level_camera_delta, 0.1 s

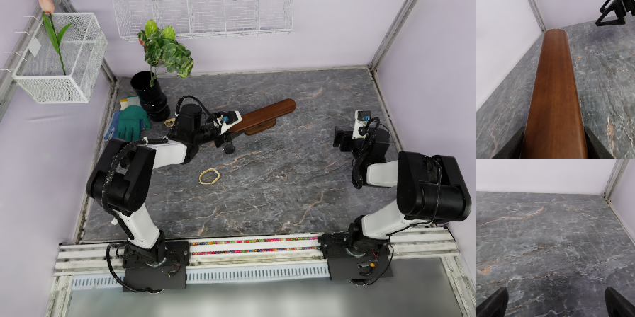R 378 762 506, 3 38 92, 100 -5 -1, 91. L -19 717 496, 81 33 48, 37 34 -86, 50. Camera 841, -2 89 46, 100 2 0

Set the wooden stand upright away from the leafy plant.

R500500500500500500500 L529528445488528502458
